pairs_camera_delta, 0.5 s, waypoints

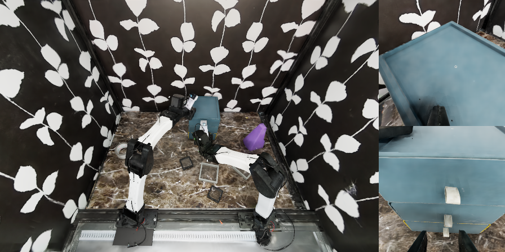R 78 37 921, 1 -46 89, 100 1 -1, 36. L 29 -101 939, 59 -22 78, 74 53 -42, 0. Camera 907, 1 -62 -78

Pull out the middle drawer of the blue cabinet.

R: position x=+6 y=+37 z=+28 rotation rx=-0.2 ry=+1.5 rz=+1.4 grip=-1 | L: position x=-5 y=+20 z=+18 rotation rx=-4.4 ry=-2.0 rz=+0.9
